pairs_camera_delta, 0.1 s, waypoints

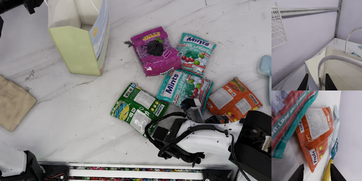R 260 99 754, 69 -33 64, 47 -46 -75, 44. L -227 -290 635, 80 -52 30, 59 77 -25, 24. Camera 788, 0 -35 -94

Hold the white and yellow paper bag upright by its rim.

R: position x=-2 y=+2 z=+10 rotation rx=+0.5 ry=-0.9 rz=+1.0 grip=-1 | L: position x=+7 y=-7 z=-14 rotation rx=+4.7 ry=+3.0 rz=-0.3 grip=-8
